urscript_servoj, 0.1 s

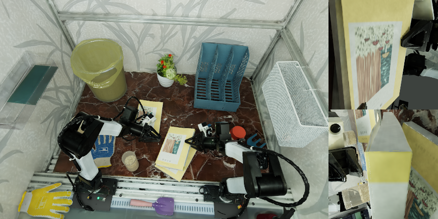R joints 8 80 23 0 -60 40, 220 -126 75, 15 89 -42, -13 -40 -90, 17. L joints -24 102 39 12 69 -46, 226 25 86, -21 -94 -27, 3 -28 96, 28. Camera -143 -29 938, 54 3 -84, 6 -100 0
servoj([0.1412, 1.3967, 0.3940, -0.0083, -1.0415, 0.6943]) # right
rq_move(209) # right
servoj([-0.4112, 1.7840, 0.6803, 0.2111, 1.2071, -0.8027]) # left
rq_move(179) # left

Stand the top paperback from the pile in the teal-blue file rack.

servoj([0.0659, 1.1967, 0.4557, -0.2821, -1.0234, 0.5604]) # right
rq_move(255) # right
servoj([-0.4011, 1.7233, 0.6870, 0.0030, 1.2059, -0.6687]) # left
rq_move(178) # left
